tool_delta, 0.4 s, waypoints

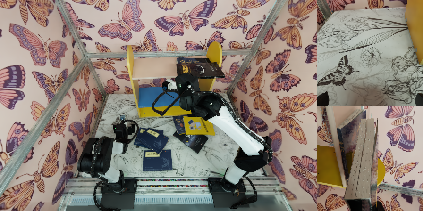R 140 392 491, 23 13 96, -9 -98 16, 14. L -255 804 498, -16 40 90, 99 11 13, 94. Camera 883, -1 77 64, 100 2 0

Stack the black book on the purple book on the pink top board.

R521507564497507509486 L500500500
